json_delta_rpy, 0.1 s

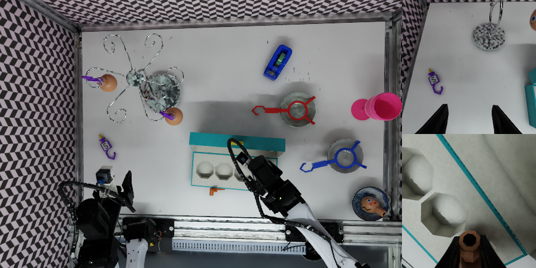R 228 -95 70, 13 24 -96, 76 -64 -6, 23. L 234 327 221, 71 0 -71, 0 -100 0, 48. Camera 377 -4 1071, -2 10 -99, -1 -100 -10

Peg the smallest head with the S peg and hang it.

{"right": {"position": {"x": -2.2, "y": 0.3, "z": 14.4}, "rotation": {"roll": 0.0, "pitch": -0.7, "yaw": -0.5}, "grip": 0.18}, "left": {"grip": 0.52}}
